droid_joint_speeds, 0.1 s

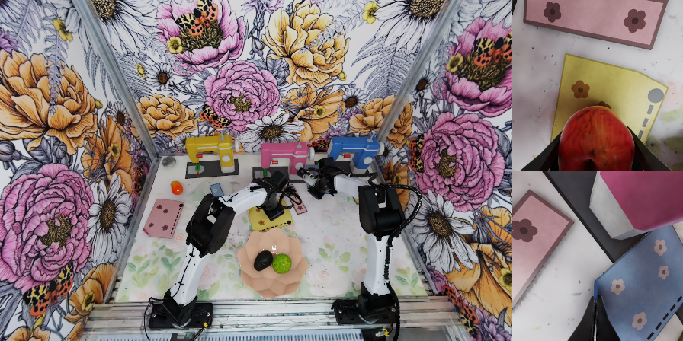R joints 8 124 83 -21 -5 -44, 497 -211 22, 45 17 -88, 74 -61 27, 3. L joints -40 127 97 -43 0 20, 378 -16 38, 23 -19 -95, -86 -51 -10, 64. Camera -136 68 912, 64 -2 -76, -2 -100 0

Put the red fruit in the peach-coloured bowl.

[0.00, 0.01, 0.04, 0.02, 0.01, 0.02, 1.00, -0.02, -0.20, 0.03, -0.05, -0.04, -0.01, 0.37]
